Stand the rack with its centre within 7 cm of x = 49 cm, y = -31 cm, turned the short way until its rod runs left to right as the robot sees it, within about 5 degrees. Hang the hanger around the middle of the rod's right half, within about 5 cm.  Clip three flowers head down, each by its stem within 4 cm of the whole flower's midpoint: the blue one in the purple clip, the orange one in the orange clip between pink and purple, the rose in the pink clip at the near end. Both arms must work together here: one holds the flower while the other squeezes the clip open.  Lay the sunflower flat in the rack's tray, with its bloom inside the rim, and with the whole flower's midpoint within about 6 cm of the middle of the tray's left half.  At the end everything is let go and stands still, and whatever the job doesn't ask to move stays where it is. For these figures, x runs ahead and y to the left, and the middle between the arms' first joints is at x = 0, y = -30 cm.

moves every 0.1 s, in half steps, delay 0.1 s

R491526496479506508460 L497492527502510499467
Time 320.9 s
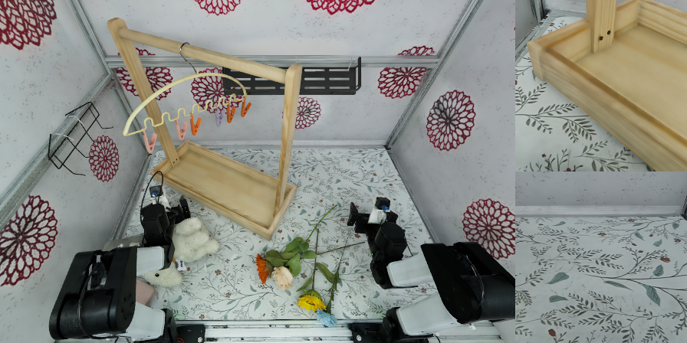C550 R594670357509517598600498491093 L423674363477534591597498525093

R482554492457512514460 L494482552504518500467
R468550489447518520460 L480468593510526501482
R466542485444522523477 L474456617513534502500
R464544470438528525487 L466454629514538504500
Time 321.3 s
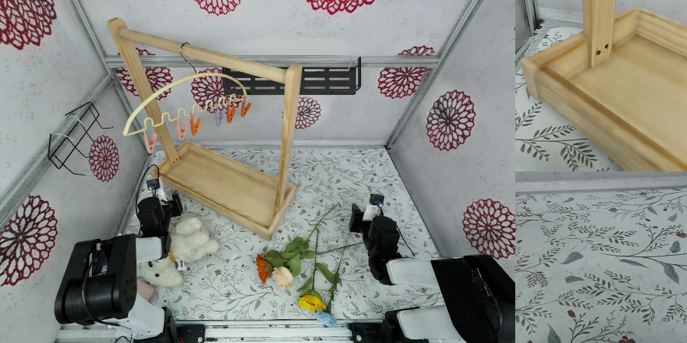C550 R588672359508533594599504490033 L418671375483531594598496519060

R466548457435530524500 L466456629516540504500
R460542444431532524500 L468466623515540505500
R458532436431534524500 L468474616514540504500
R451518429431534524500 L468478604514538504500
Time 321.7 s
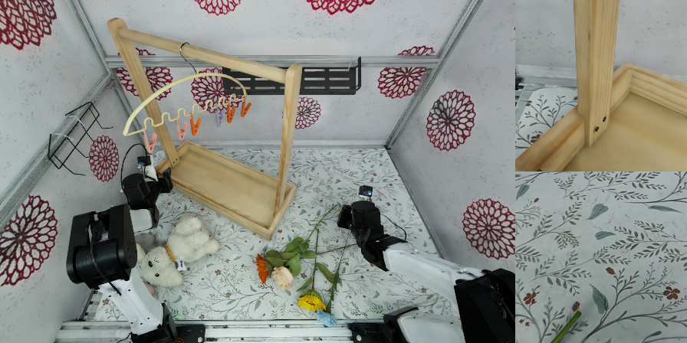C550 R578674357509559580597514479031 L409665396497522598600497503060

R447510422431534524500 L466478596514536504500
R445510414428532524500 L473484576512528505500
R443510406426532525500 L478488562507522505500
R441504400426532525500 L492496535504516502500
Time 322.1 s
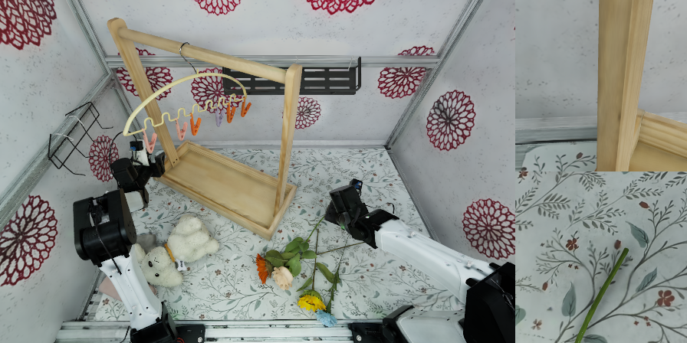C550 R566670352506580560591521463031 L402661410509514599600499492060

R439496397426532525500 L501500518501512502500
R443490399429532521500 L504506507498508501500
R444488401432532519500 L503506505498506501500
R457496419444526512500 L500506504
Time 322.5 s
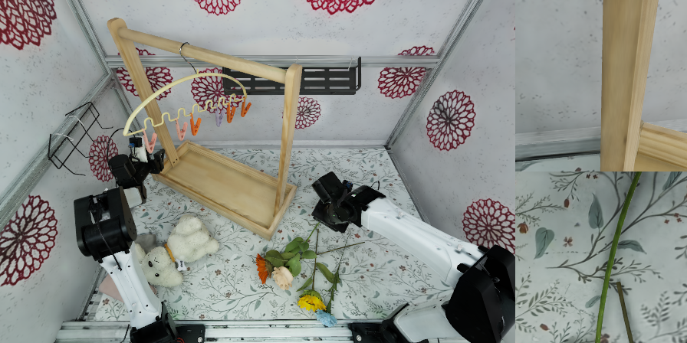C550 R554668344499594534582520447031 L402661412512513598599499488060

R468504438456520507500 L500504504
R487508454470514501500 L499504503
R500504468480510498500 L498504501
R505500474486506496500
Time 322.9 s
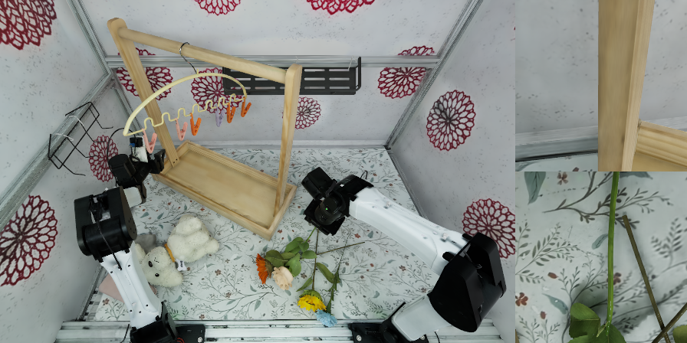C550 R549668340496598521577517439031 L402661413513513598599499487060

R506498483491504496500
R505498485493502495500
R506498487493502495500
R505500488495500496500
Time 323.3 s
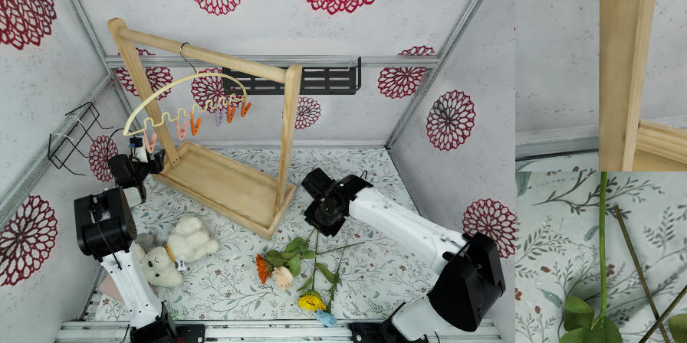C550 R549668338496598518576515437031 L402661413514513598599499486060

R504502491
R503502494
R502502496
hold
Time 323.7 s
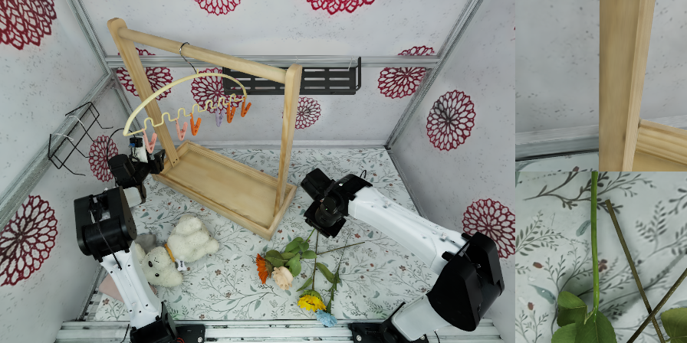C550 R549668337497599517576513437031 L402661413514513598599499486060

hold
hold
R495524512503498501500
R488548523505496504500
R487572526504496502500
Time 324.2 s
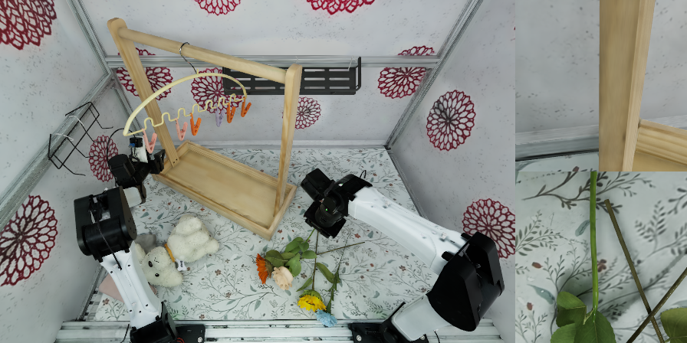C550 R549670337497599517576513437031 L402661413514513598599499486060

R487582526504494502500
R489574525504496502500
R491566524506496503500
R493556523505498504500
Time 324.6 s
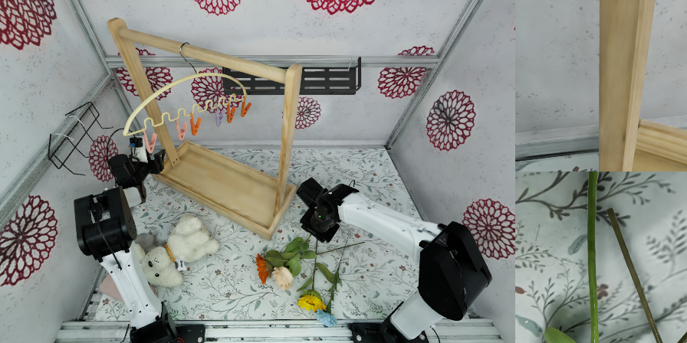C550 R548683339498599516577512437031 L402661413514513598599499486060

R497550518504498502500
R499542514
R501538509503498501500
R501526506
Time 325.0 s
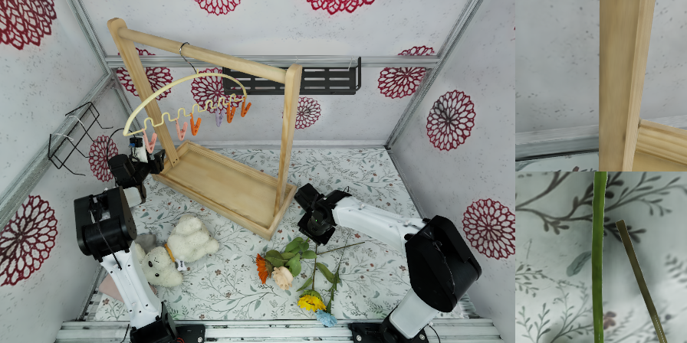C550 R548689340498599516577512438031 L402661413514513598599499486060

R501516506
R502510508
R503508505
R505508504
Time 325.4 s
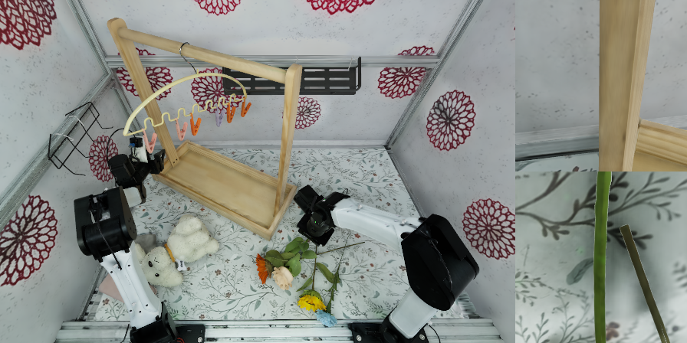C550 R547691340497599517577513438031 L402661413514513598599499486060

R504508502
R505508501
R505506501
R504502502
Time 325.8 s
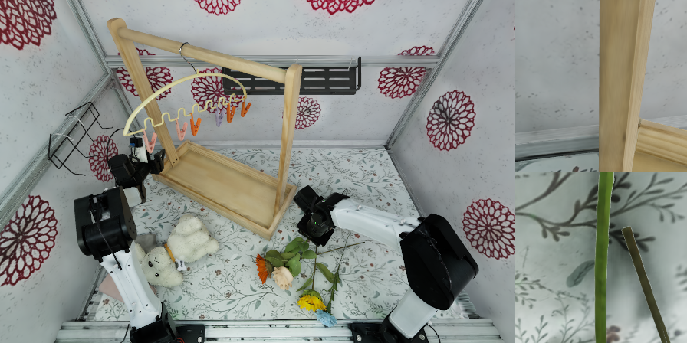C550 R548691340497599517578513439031 L402661413514513598599499486060

R502500503
hold
hold
hold
R501498502500500500469
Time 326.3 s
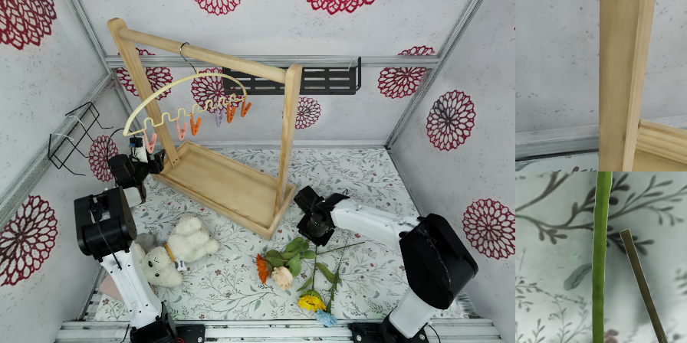C550 R548692340497599517578513439031 L402661413514513598599499486060

R501498502500500500469
R501498502500500500490
hold
hold
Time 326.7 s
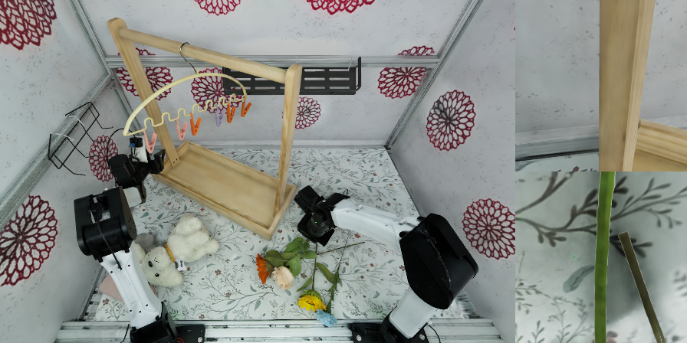C550 R548692340497599517578513439003 L402661413514513598599499486060

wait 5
R505472493496500498498
R510446485493500495498
R510410485494498497498
R511388487
R537386488501496502498
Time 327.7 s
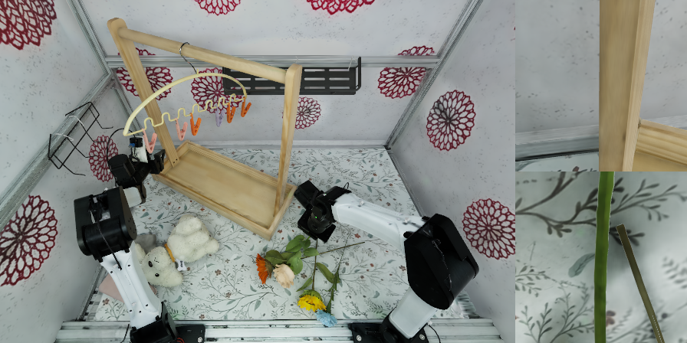C550 R548683341499599514578510439003 L402661413514513598599499486060

R564396486502494503498
R603434479499492503498
R621462478499490503498
R628486473497486502498
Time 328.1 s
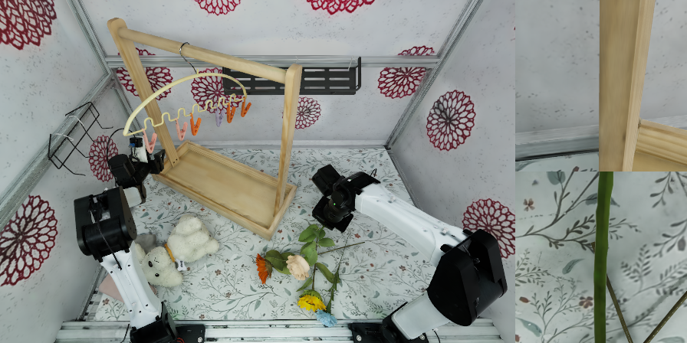C550 R560670342498598518578513438003 L402661413514513598599499486060

R627498467497484502498
R620498471498482504498
R618496475500480504498
R618496480503480505498
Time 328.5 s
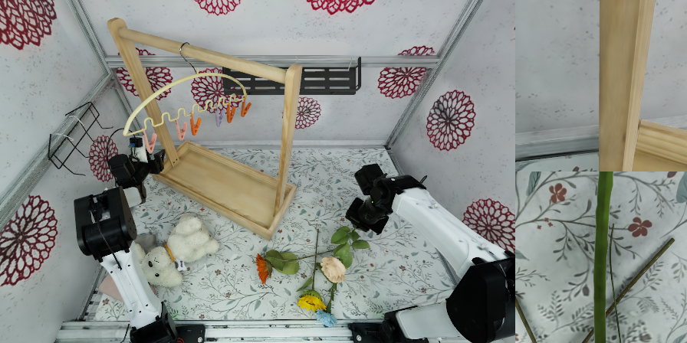C550 R587669339499599516577511438003 L402661413514513598599500486060

R618498484505480504498
R598516489505482504498
R579532496508484502498
R543556502508484502498
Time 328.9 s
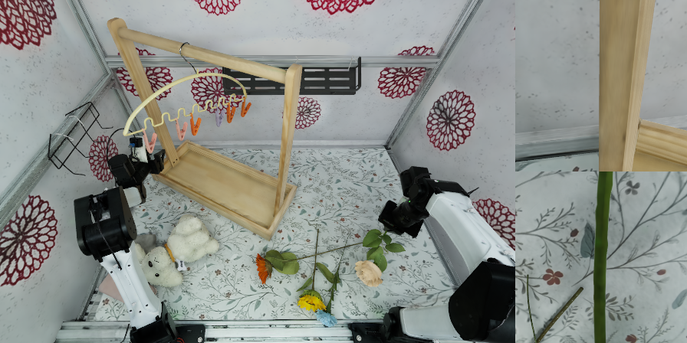C550 R608671336500599515578510438003 L402661413514513598599500486060

R520570511509488504498
R502578515509490504498
R496580516509494504498
R491572512507496505498
